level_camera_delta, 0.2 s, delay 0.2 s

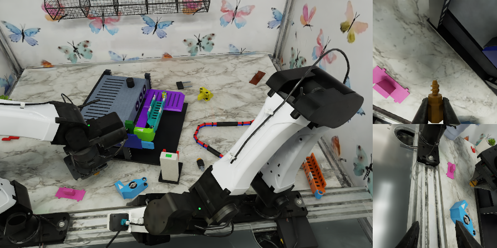R -131 594 271, -80 54 27, -3 -47 88, 50. L -262 622 425, -15 94 30, 80 -6 59, 19. Camera 685, -1 72 69, 100 1 0

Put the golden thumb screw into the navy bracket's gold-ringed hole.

R500500500500500500499 L514479508504541500481
